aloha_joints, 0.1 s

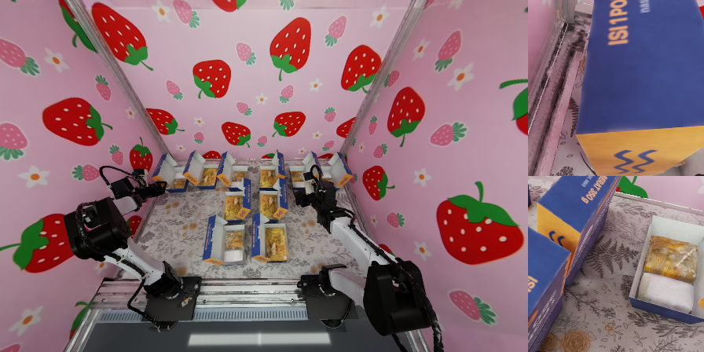R joints 7 68 35 2 -9 -7, 358 -237 174, 83 26 -50, 31 -95 2, 75. L joints 34 106 59 10 30 7, 440 503 116, 86 -3 -52, 9 -98 20, 74. Camera -73 -51 800, 64 -1 -77, -1 -100 0
[0.595, 1.845, 1.023, 0.181, 0.529, 0.129, 0.78, 0.123, 1.186, 0.613, 0.042, -0.163, -0.122, 0.79]

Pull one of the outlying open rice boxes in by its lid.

[0.556, 1.942, 1.107, 0.251, 0.501, 0.102, 0.77, 0.136, 1.168, 0.665, -0.040, -0.202, -0.119, 0.78]
